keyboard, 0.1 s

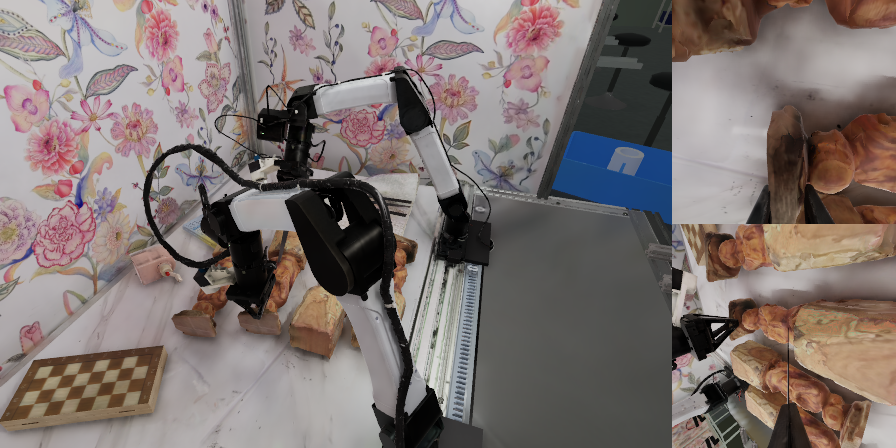R -118 507 777, -15 76 -64, 25 65 71, 1. L -164 601 531, 0 100 1, 19 -1 98, 23. Camera 675, -1 59 80, 100 1 0

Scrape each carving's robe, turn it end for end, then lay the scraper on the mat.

R> r6 s4 q1 j1 x1 L> x23
